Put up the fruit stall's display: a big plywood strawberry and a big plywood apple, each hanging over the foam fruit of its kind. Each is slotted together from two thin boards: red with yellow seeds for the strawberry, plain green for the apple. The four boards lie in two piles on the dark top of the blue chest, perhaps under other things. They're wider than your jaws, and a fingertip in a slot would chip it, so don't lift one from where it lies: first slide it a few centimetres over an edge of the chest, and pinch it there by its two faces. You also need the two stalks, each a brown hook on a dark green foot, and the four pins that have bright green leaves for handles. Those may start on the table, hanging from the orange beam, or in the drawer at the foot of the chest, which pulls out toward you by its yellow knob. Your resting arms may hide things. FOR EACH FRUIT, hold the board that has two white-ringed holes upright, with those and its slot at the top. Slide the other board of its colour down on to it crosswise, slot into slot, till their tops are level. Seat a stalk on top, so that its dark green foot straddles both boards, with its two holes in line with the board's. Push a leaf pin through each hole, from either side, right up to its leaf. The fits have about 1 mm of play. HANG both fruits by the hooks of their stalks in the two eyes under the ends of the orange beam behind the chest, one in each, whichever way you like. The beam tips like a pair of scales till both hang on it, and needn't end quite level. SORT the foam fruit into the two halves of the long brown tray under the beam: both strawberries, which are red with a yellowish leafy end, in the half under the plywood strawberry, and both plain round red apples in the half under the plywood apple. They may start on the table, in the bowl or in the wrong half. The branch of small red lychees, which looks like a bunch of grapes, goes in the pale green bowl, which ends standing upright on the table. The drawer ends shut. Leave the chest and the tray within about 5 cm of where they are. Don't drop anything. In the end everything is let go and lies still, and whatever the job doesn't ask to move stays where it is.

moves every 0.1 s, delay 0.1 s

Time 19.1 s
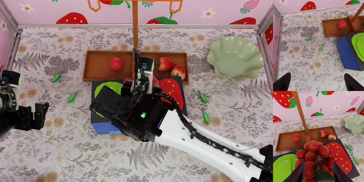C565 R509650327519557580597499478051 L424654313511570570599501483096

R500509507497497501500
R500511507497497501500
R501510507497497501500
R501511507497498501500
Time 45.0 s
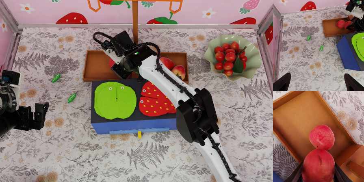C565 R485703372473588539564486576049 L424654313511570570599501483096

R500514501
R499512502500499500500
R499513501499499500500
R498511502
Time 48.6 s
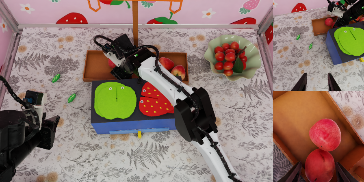C565 R485708372473589538563487576062 L444659301518566573597501475038

R500492501501500500500 L507507492505484498500
R499484502503500501500 L508509490505482499500
R498476505504500502500 L519515483505486500500
R498477505504500502500 L508514489504486501500
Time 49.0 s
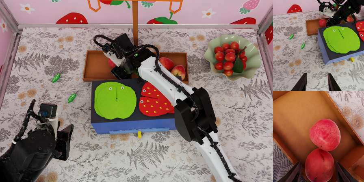C565 R485708372473589538563487576062 L454660295520562576597498476038

R497470506505500503500 L504516494505482502500
R497468505505500504500 L506516495507482501500
R497464505506500504500 L518519490507486502500
R498466504506500503500 L510516494506488503500
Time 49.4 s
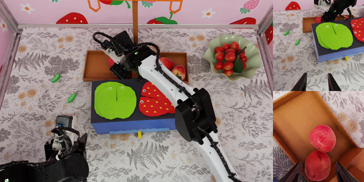C565 R484704373471587540563486576062 L463666291514561578599498483038

R495457503507500505500 L508516499508488502500
R493449502509500506500 L511518501509489501500
R491440502510500507500 L518521500510490501500
R492441502510500507500 L514516501509493501500
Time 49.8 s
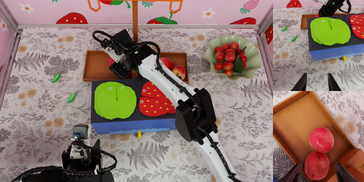C565 R484700374470586542564485576062 L470672289508559581600499491038

R493436500512500509500 L515518505509493501500
R495434496512500509500 L516518508509493500500
R497430495513500510500 L522524509510494501500
R495439499512501510500 L516519506508496502500
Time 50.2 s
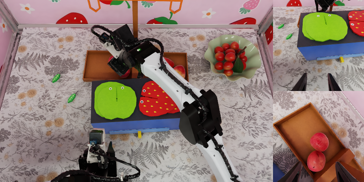C565 R483688373466582547564484575062 L478681289503556583600500496038

R498441496513501510500 L516518507509496501500
R501444492512502510500 L517519509509496501500
R505440488512502510500 L522526511510496503500
R502441494512502510500 L516519509509497503500
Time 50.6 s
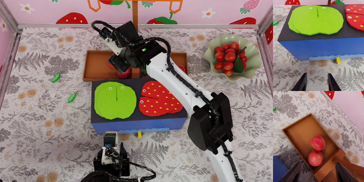C565 R484679370462577551564482575062 L485690291500553585600501499038

R508444489512504510500 L519515510509497501500
R515453481509506509500 L523514511510496499500
R522460473507507507500 L527520512510496500500
R514460482508506507500 L518516510509496502500
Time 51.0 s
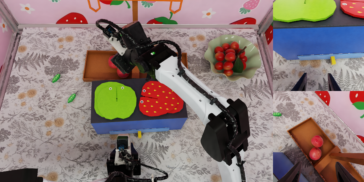C565 R489671364461574555567482572062 L493698293499549587600500501038

R515460482508507508500 L517515510509496502500
R519465479507508507500 L520515511509496502500
R526470471504508506500 L524522512510496503500
R519470479505507506500 L514518510508496504500
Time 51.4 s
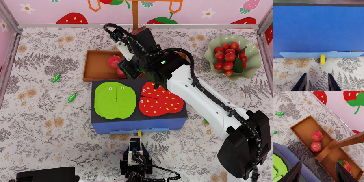C565 R495666356462572558570482569062 L502706294498546589600498503038

R520468479506507506500 L503507508507497504500
R522472476505508506500 L494496507507497504500
R528476469503509505500 L492494506506498504500
R521476477504508505500 L492494505506498505500
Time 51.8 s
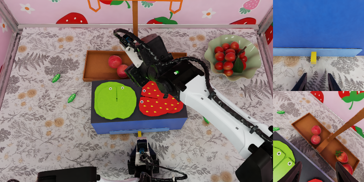C565 R501661349463571560573483566062 L505709295498545589600496504038

R523476478504508505500 L492495505505498505500
R527482475502508504500 L492496504504499505500
R534485470501509503500 L493499503503499505500
R527485477501508503500 L494501501502500505500
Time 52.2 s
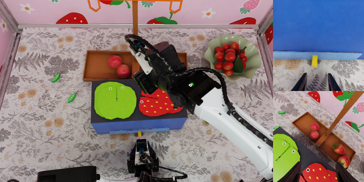C565 R509657341465570563578484561062 L504707296496541591600497506038

R529484478502508504500 L496502500501500504500
R532488478501509503500 L498502499
R540492473499510503500
R531490481500509503500
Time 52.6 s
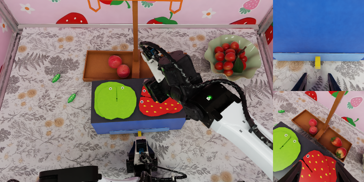C565 R517653333467569564581486557062 L503708296494540592600501506038

R534490483500509503500
R538494484500510503500
R545497480499511502500
R535495484500509502500
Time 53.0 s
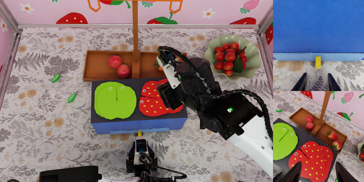C565 R526651328469569566584488552062 L503708296494540592600501506038

R534494485500508503500
R537499485499509503500
R545502482497510503500
R532500484498507503500
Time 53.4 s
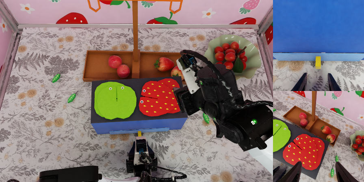C565 R539649324475569568589489544062 L503708296494540592600501506038

R531501485498506504500
R533505485498507503500
R541508484497508503500
R529504487499505502500
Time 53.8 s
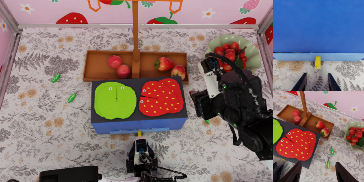C565 R551649320479570569593493535062 L503708296494540592600501506038

R528505487499505502500
R531508488498505502500
R537511488498506502500
R528507489499504502500
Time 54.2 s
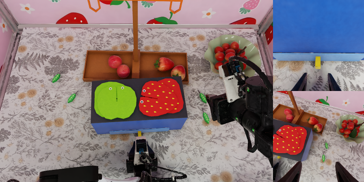C565 R563650317485570570597496525062 L503708296494540592600501506038

R519507490499501502500
R515507492499500502500
R516509493499501501500
R513508493499501501500
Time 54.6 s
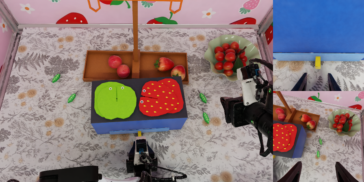C565 R571651315487571569598498520062 L503708296494540592600501506038

R509506494
R508505495500500501500
R507505495
R506505495501500501500
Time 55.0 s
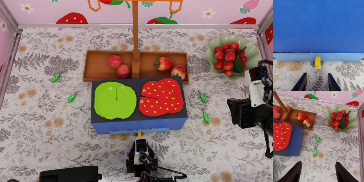C565 R575652314488572569598498518062 L503708296494540592600501506038

R506505495
R506505496500500501500
R503504497
R500503497
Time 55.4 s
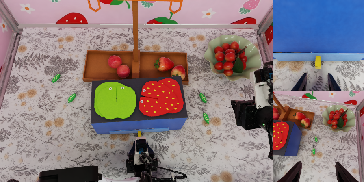C565 R577652314489572569599499517062 L503708296494540592600501506038

R498502497
R499502498
R499501498
R499501498
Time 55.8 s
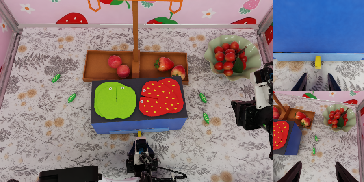C565 R577653313488572569598499518062 L503708296494540592600501506038

R499502499
R499502499
hold
hold
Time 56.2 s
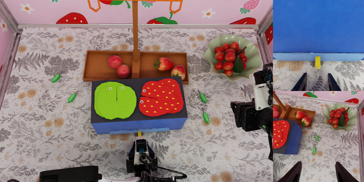C565 R577654313488572568598500518062 L503708296494540592600501506037

R500499501
R501499502
R500499502
R501498502
R500498501
hold
L500503506
L499507512
L499507511
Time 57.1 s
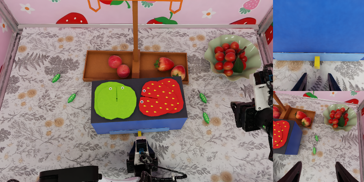C565 R577653313488572569598500518062 L504708297495540592600499506037

L496509513
L496509511
L495509511
L495508508
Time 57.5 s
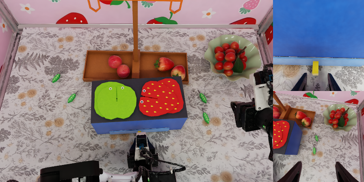C565 R577653313488572569598499518062 L504710301494540592600499507037

L496507507
L497507506
L496508507
L495508508
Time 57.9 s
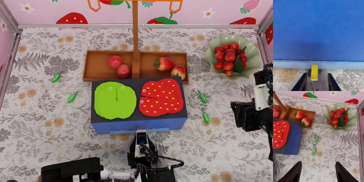C565 R577653313488572569598499518062 L504711303495540592600499507037

L494508508
L495506505
L496504503
L496503501
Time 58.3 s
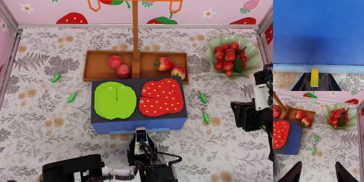C565 R577653313488572569598499518062 L504712305494540592600499506037

L495503500
L495503500499500502470
L494503500499500502470
L495503500499500502485
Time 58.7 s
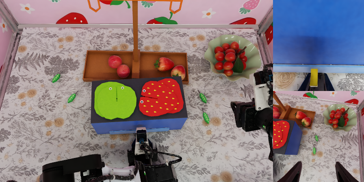C565 R577653313488572569598499518062 L503712305494540592600501507012

L499502500
L499502500
L499502500
L499502500
L499502500
L499502500
L499502500
L499502500
L499502500
L499502500
L499502500
L499502500
L499502500
L499502487
L500502475
L500502465
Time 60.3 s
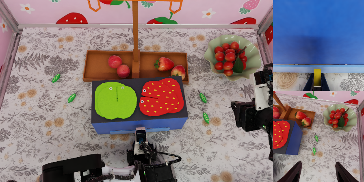C565 R577653313488572569598499518062 L503712304494540592600501507012

L501502458
L500502458
L500502461
L499502468
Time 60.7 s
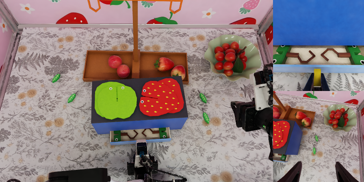C565 R577653313488572569598499518062 L504712294494540592600501506012

L499502473
L500502477
L499502479
L499502482
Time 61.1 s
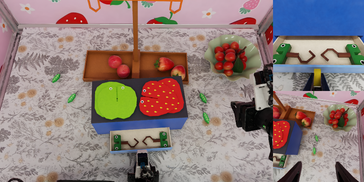C565 R577653313488572569598499518062 L504712286494540592600501507012

L499502484
L499502488
L499502489
L499502488
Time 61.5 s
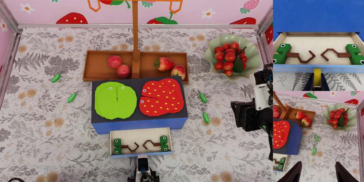C565 R577653313488572569598499518062 L504712283494540592600501507012

L499502486
L499502488
L499502491
L499502493
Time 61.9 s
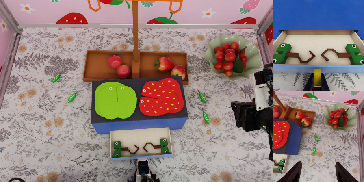C565 R577653313488572569598499518062 L504712281494540592600501507012

L499502494
L499502495
L498502497
L498502499
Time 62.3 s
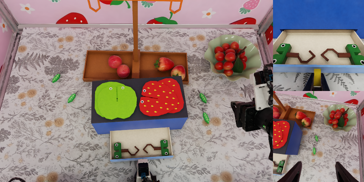C565 R577653313488572569598499518062 L505712280494540592600500507012

L498502499
L498502500
L498502500
L498502500
L498502500
L498502500
L499502500
L499502500499500500519
L499502500499500500519
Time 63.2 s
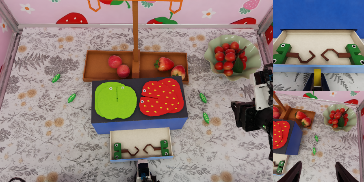C565 R577653313488572569598499518062 L504713279494540591600500507014

L499500500501501501513
L502494502503502501500
L503492503503502501500
L503492503503502501500
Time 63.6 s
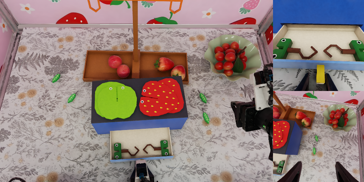C565 R577653313488572569598499518062 L503715279493543590600500508030

L499472495502502500500
L496451486500503499500
L480438486493504495540
L464433490486505490540
L448441497481505489540
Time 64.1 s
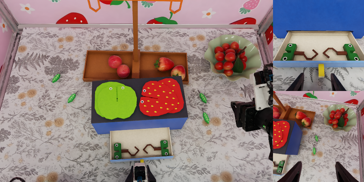C565 R577653313488572569598499518062 L499701274500547588600494503069

L446453499478506490527
L451461498476507490518
L452464497475508491505
L451465497475510492500
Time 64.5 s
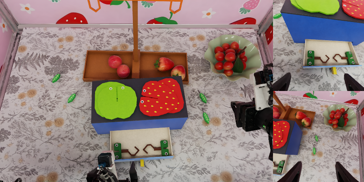C565 R577653313488572569598499518062 L482683275513563576598478501095

L449467497476511493500
L452473502477512494500
L458478505477514494500
L472485514477516493500
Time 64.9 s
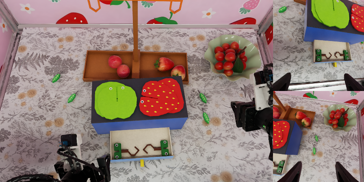C565 R577653313488572569598499518062 L464672279524576561594466506095

L486486519478520489500
L506489510485523489500
L523489513490527484500
L533489521494528481500
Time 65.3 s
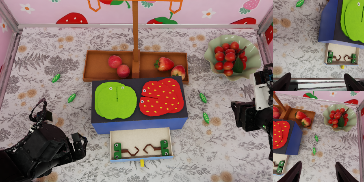C565 R577653313488572569598499518062 L454674285527588540593466511095

L527488537494520480500
L527487545497517479500
L530485547500517478500
L529485550502516478500
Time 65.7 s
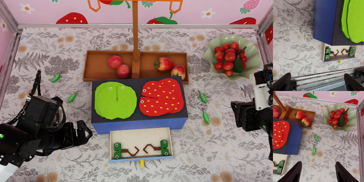C565 R577653313488572569598499518062 L456679296538590520591459512095

L524481540506512481500
L521482542506510482500
L520483542504509482500
L518486546502508483500
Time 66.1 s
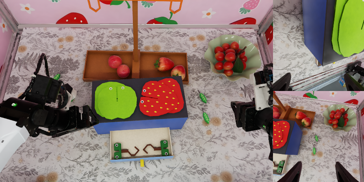C565 R577653313488572569598499518062 L460680306549586511586450509095

L516488542502507484500
L518489531505506486500
L519489524506505487500
L519490519506504489500
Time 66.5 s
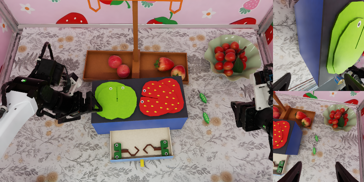C565 R577653313488572569598499518062 L462683315555583504583445509095

L518490519507503490500
L516489519507503491500
L516488518507503491500
L516489518506502491500
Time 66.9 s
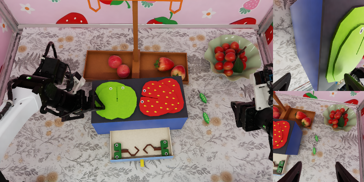C565 R577653313488572569598499518062 L464686317557582503582443509095

L516489517506502491500
L516489516506502491500
L515486515507502491500
L513484514507501491500
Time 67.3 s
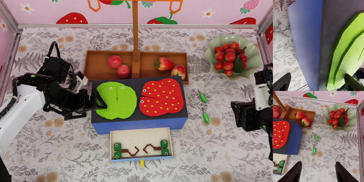C565 R577653313488572569598499518062 L465688318558582502581443509095

L512483513507501492500
L512483512506501492500
L511483511506501492500
L511484511506501492500
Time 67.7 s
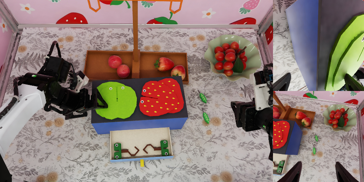C565 R577653313488572569598499518062 L466687319559581503581441508095

L510486509505501493500
L507490506504501495500
L504494503502501497500
L501497501
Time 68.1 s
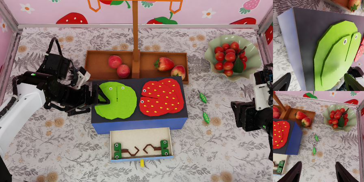C565 R577653313488572569598499518062 L468684322563577505577436505095

hold
hold
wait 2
L502510500
L505519501
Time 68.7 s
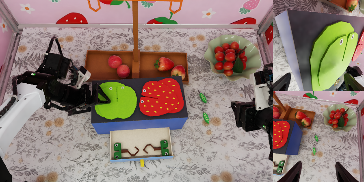C565 R577653313488572569598499518062 L469683322564577506577436505095

L504523500
L502526498
L500520498498499501500
L499514498
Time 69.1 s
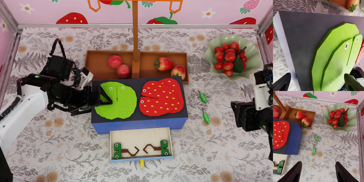C565 R577653313488572569598499518062 L470687323564576506576435503095

L499510498
L499510496497499502500
L491510495497499502500
L484510494497499502500
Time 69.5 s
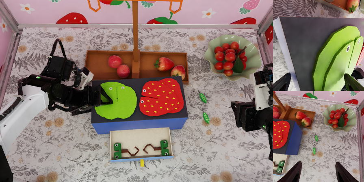C565 R577653313488572569598499518062 L470688323565576507576435502095

L478509494497499502500
L474508493497499502500
L481507492497500501500
L484506490497502501500
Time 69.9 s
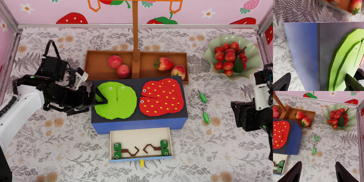C565 R577653313488572569598499518062 L464689324564577509577436504095

L485506489497502501500
L484506489497502501500
L487506490497501501500
L489506490497501501500
